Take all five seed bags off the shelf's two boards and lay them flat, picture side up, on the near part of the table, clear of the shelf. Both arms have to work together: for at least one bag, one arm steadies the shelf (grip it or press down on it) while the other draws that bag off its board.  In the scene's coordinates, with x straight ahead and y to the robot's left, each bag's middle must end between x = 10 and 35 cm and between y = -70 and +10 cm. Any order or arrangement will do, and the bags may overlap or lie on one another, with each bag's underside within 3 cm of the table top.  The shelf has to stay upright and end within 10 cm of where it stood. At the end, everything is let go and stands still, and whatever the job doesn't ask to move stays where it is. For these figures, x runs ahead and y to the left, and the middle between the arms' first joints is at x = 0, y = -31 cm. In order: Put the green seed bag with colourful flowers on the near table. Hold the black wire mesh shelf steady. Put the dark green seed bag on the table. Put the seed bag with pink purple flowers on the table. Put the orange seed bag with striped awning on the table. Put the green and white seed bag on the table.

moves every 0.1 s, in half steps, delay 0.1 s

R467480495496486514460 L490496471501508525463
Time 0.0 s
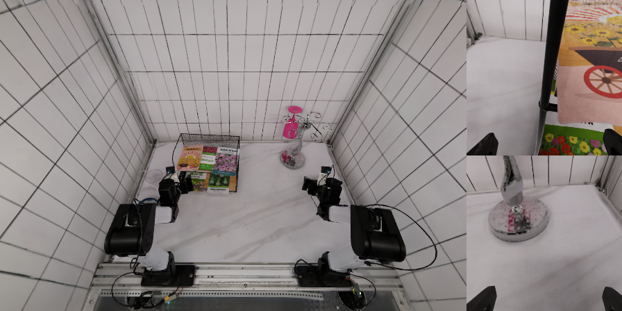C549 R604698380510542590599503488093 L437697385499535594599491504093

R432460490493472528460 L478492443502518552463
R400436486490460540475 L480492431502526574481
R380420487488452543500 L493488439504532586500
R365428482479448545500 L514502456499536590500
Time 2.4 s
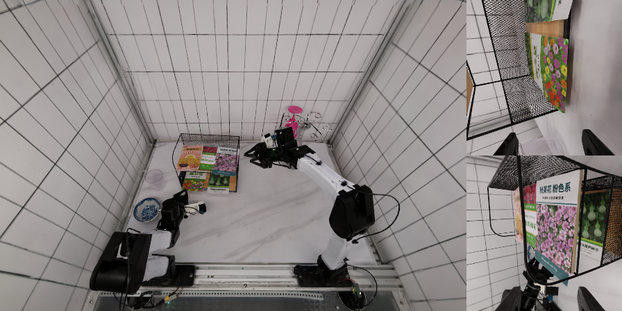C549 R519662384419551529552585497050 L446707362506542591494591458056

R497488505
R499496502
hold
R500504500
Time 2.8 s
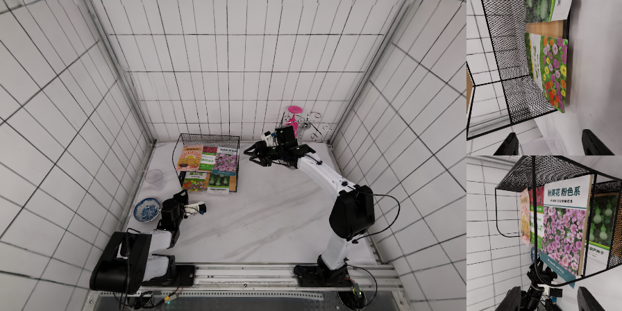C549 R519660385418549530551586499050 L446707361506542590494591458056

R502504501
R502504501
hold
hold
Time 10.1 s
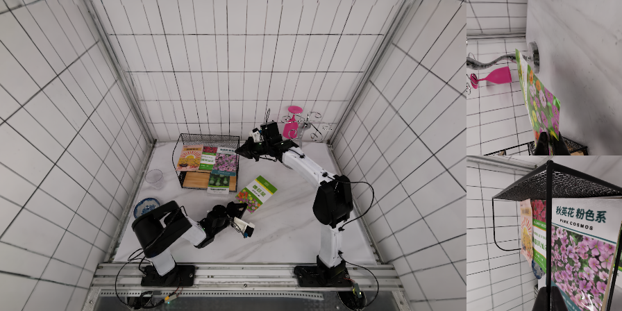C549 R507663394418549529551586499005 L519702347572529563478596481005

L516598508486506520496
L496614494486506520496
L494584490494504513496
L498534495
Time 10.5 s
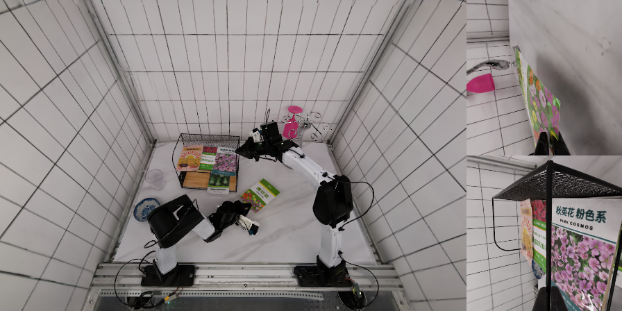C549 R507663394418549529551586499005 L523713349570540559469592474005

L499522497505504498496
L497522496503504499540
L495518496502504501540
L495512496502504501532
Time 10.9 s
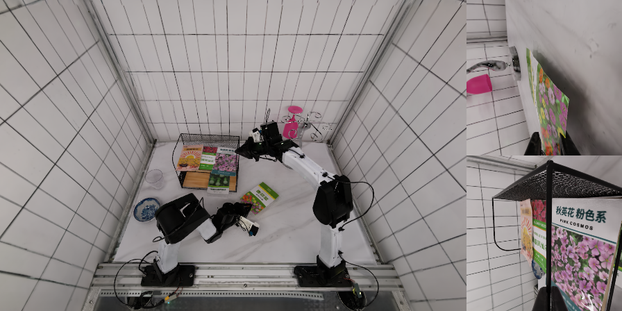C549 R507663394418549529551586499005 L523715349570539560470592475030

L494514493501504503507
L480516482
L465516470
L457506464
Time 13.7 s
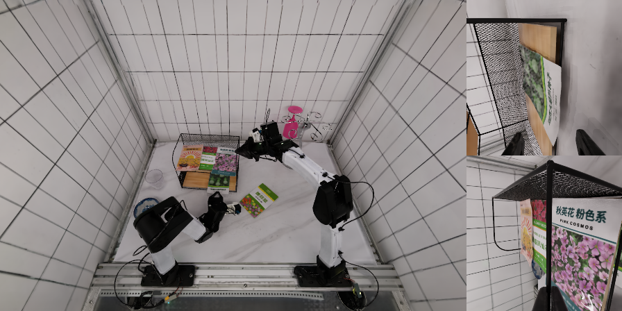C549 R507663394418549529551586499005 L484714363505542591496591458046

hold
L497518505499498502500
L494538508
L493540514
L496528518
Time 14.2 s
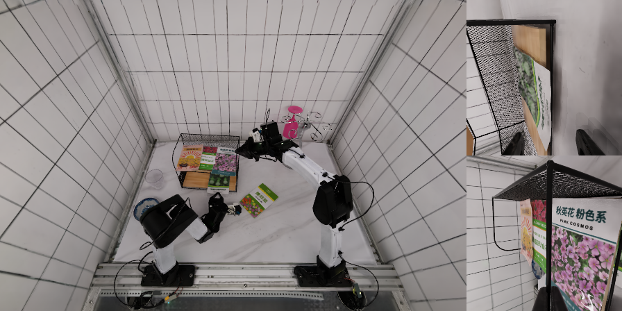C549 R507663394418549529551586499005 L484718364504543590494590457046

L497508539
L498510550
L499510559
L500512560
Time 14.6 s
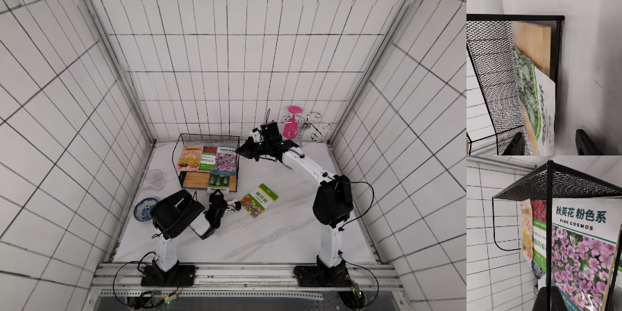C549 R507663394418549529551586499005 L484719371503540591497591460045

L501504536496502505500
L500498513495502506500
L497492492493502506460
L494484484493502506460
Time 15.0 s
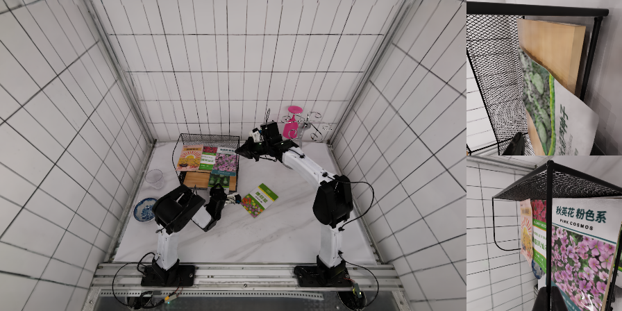C549 R507663394418549529551586499005 L484719378503540591497591460035

L497476488496502503476
L494488484494502504494
L492516479489502508500
L492520480488502507500
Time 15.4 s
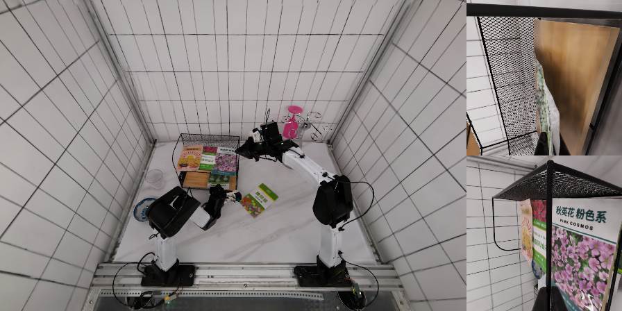C549 R507663394418549529551586499005 L485713379504537593499593463005

L492500479489502508500
L493480477488502507496
L492466474490500506496
L494458475494500504496
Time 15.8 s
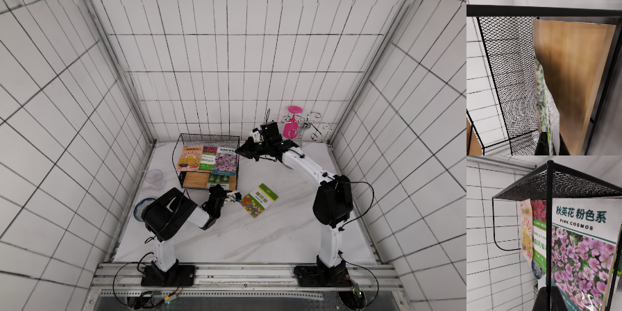C549 R507663394418549529551586499005 L485711377504539592496592461004

L494476480494500504496
L492494485492498503496
L490506489492498503497
L491504491495498502497
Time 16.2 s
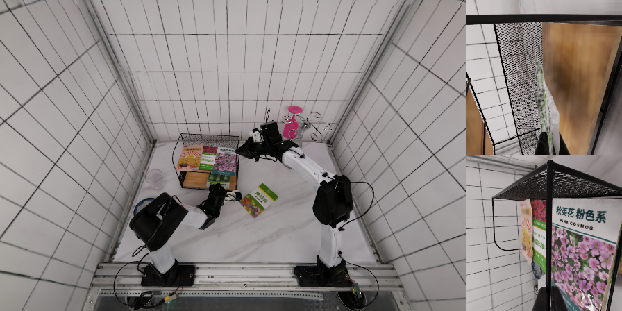C549 R507663394418549529551586499005 L485706375504541591495591459004

L494496493
L495494496
L495494496
L497496496
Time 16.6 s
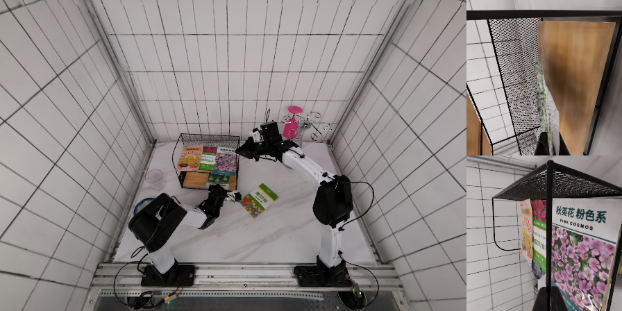C549 R507663394418549529551586499005 L484707375504542591494591458004

L497500496
hold
hold
hold
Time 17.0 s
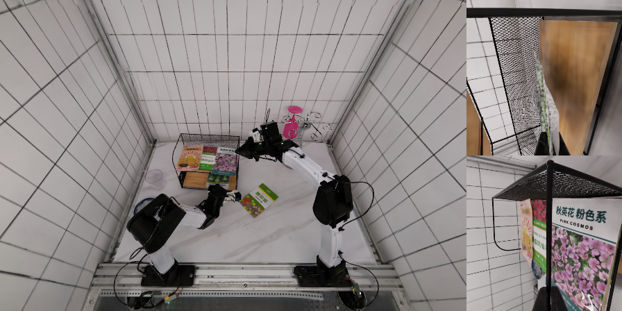C549 R507663394418549529551586499005 L484706375504542590495590458004

hold
L480486453497502501497
L462472407495508502497
L450462372496516500497
L450466368497522501497
L462488376497530505497
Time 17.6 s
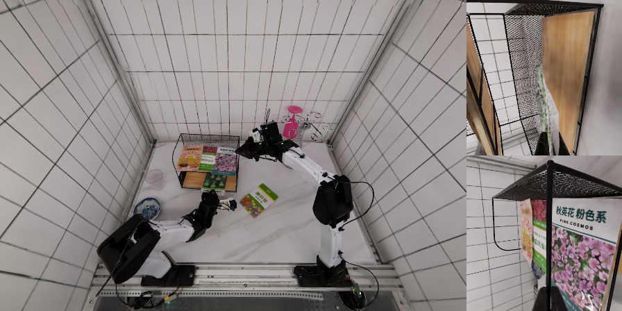C549 R507663394418549529551586499005 L479698360510540591495592460004

L477506381496540509497
L509516396497550512497
L537520407498556514497
L579522422499560515497
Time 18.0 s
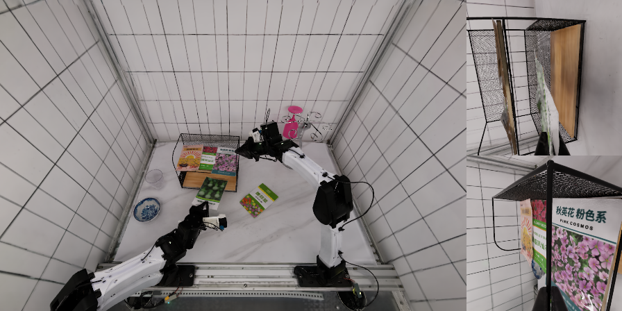C549 R507663394418549529551586499005 L476691342528532591494595468004

L605524432499558515497
L625516451502556510497
L635498467508552502497
L637476483514552489497
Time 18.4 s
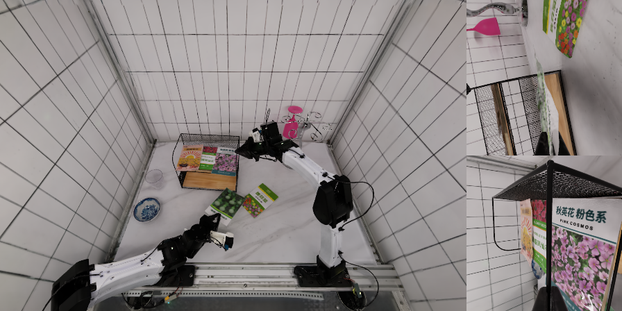C549 R507663394418549529551586499005 L490698330550539577476592469004

L644452491519552474497
L640444493523554466497
L639444491522556462497
L632456487521554466497
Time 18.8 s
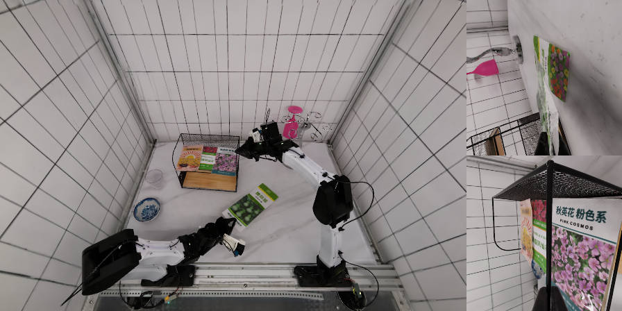C549 R507663394418549529551586499005 L507704328566540564468591475004

L629464484518552467497
L621474482514544476497
L615484477510540485497
L604494476502532501497
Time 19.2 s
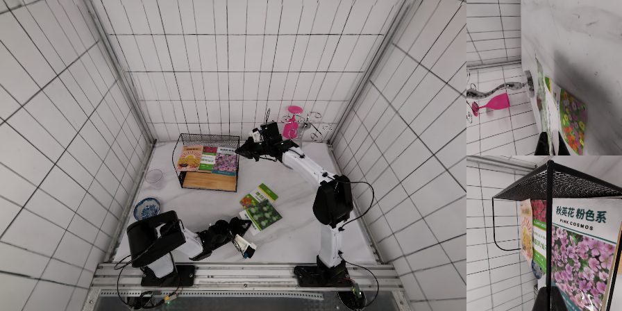C549 R507663394418549529551586499005 L523706326580533549471594484004

L594512474494526517497
L564548482493518519497
L534590489493510519497
L506604492494506517497
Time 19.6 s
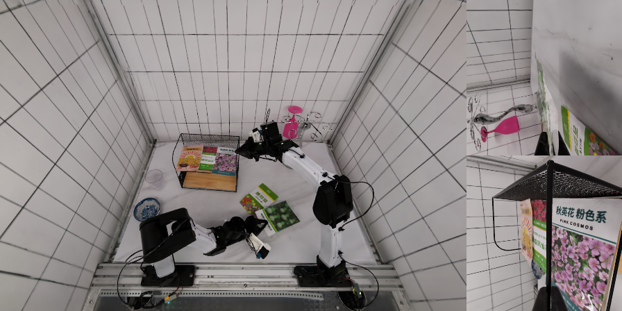C549 R507663394418549529551586499005 L538704324585534541469594487004

L503570493498506508497
L509522495504506495497
L509520495504506497497
L506518496503506499540
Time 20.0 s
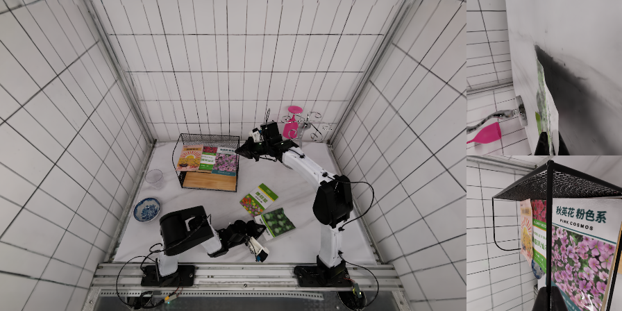C549 R507663394418549529551586499005 L537716324583540539463592484004

L506516496502506501540
L505512494500506500533
L505510494501506498508
L488508488501506498500
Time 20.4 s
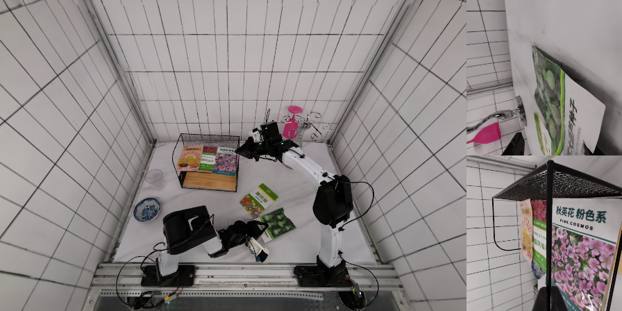C549 R507663394418549529551586499005 L537717324583540539463592484048

L472508480
L460498477
L462478478
L451458492504488497500
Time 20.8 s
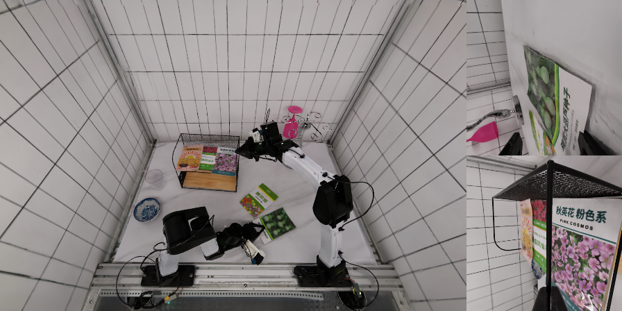C549 R507663394418549529551586499005 L533718321583541539462591484050

L436448505504472495500
L428448526504452495520
L423456545502436496520
L424462568503424499511
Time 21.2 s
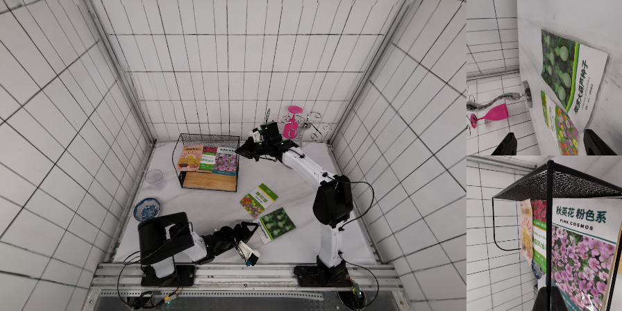C549 R507663394418549529551586499005 L525708321580535549469594483064

L418466579502416501500
L414468588504412502500
L418460594504412500500
L418454598507418499500
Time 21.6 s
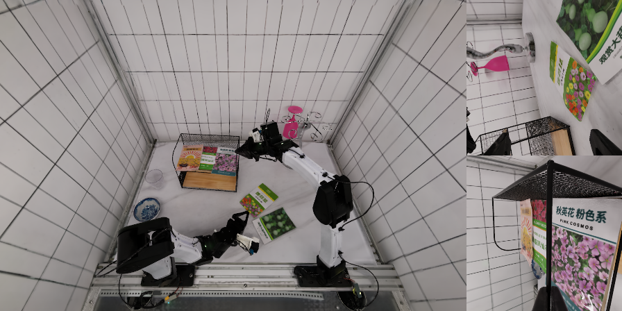C549 R507663394418549529551586499005 L515701332557532576479595476070

L414454601509422500500
L410456606509430500500
L412456607509438500500
L416456606511454501500
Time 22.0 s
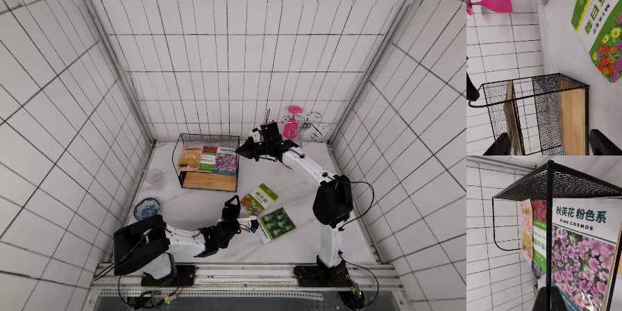C549 R507663394418549529551586499005 L505693348526527593491596475070

L423458605510466502500
L451474570507482503500
L486482538505494503500
L510490511
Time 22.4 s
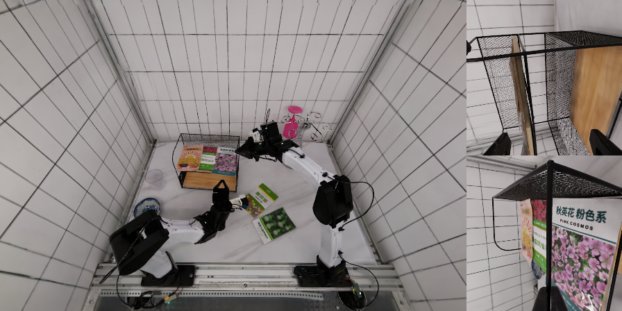C549 R507663394418549529551586499005 L491688363505523597496597477070

L514492507
L513490506
L513490506
L511492505
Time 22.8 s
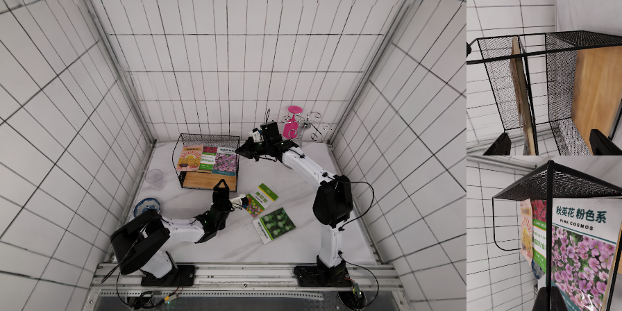C549 R507663394418549529551586499005 L492688363506523597494597478070

L507494503
L504498502
hold
hold
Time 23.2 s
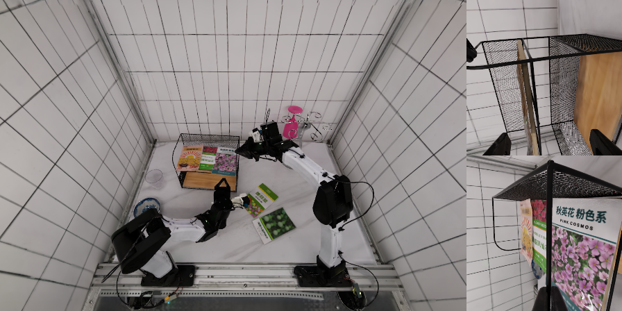C549 R506663394418549529551586499005 L493687364507522597495598478070

hold
L499500530498502499500
L499498559
L498498570
L499500577
L508504577
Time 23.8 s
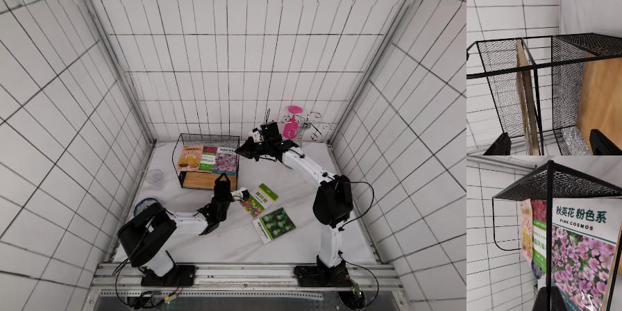C549 R507663394418549529551586499005 L493687372506523597495597478070

L510506571
L505518546
L502530519
L499536502
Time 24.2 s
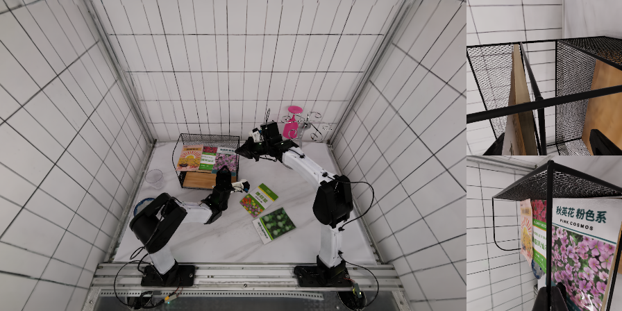C549 R507663394418549529551586499005 L494689382507523597495597478070

L495534497
L491528482
L487526467
L483526457494500504500
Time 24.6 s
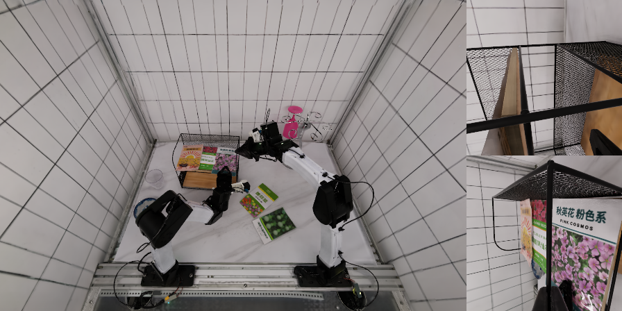C549 R507663394418549529551586499005 L495690383508520598497598481070

L485526448493500506500
L483504457491498505500
L483482470491498505500
L481458480491496505460
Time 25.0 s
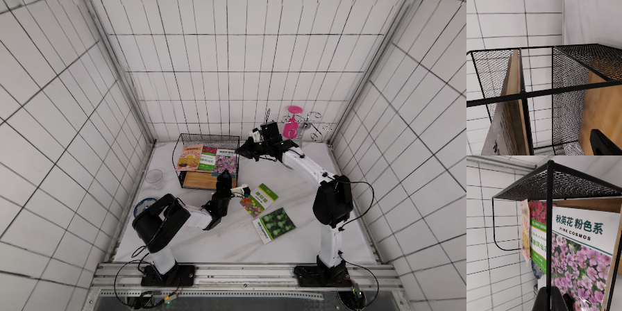C549 R507663394418549529551586499005 L495690377511520597496598481070

L481442484494494504460
L485460490494494504460
L486484493494494504469
L486508493493494506478
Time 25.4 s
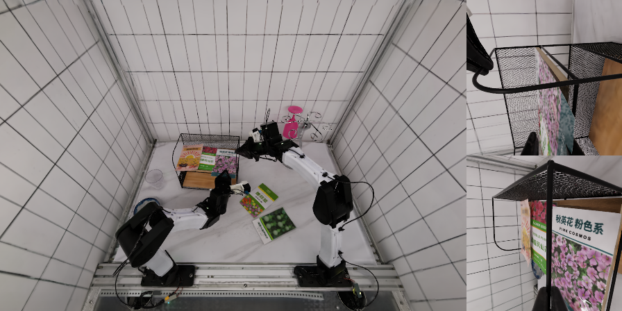C549 R506663394418549529551586499005 L495680376511519598497598481013

L486514493493496506500
L485512495494496504500
L485512495494496504500
L477494493494496504498
L470478493494496504498
